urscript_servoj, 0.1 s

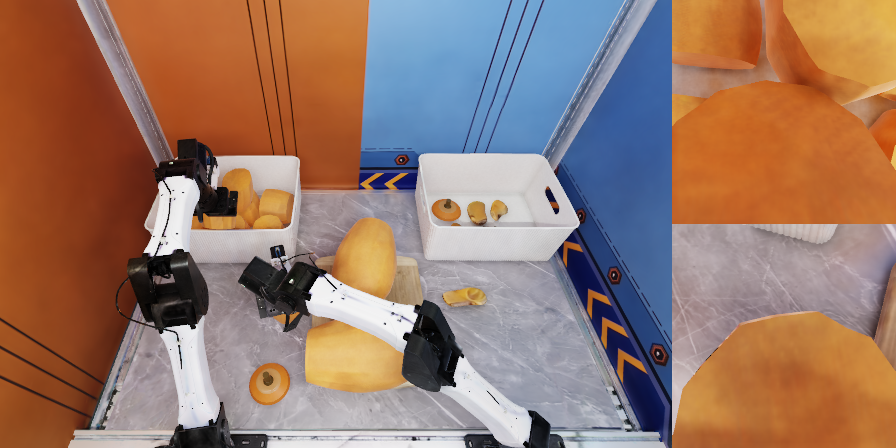R joints 64 145 140 -62 22 43, 312 179 92, 51 15 -85, 27 -96 0, 90. L joints 9 128 130 -67 1 6, 520 376 169, 43 4 -90, 3 -100 -3, 92. Camera -129 57 873, 65 1 -76, 0 -100 -1
servoj([1.1150, 2.5266, 2.4348, -1.0870, 0.3834, 0.7486]) # right
rq_move(8) # right
servoj([0.1515, 2.2425, 2.2671, -1.1733, 0.0244, 0.1117]) # left
rq_move(2) # left

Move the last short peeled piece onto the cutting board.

servoj([1.1058, 2.5452, 2.4062, -0.9103, 0.4633, 0.7386]) # right
rq_move(97) # right
servoj([0.1323, 2.2123, 2.2664, -1.1467, 0.0653, 0.1172]) # left
rq_move(0) # left
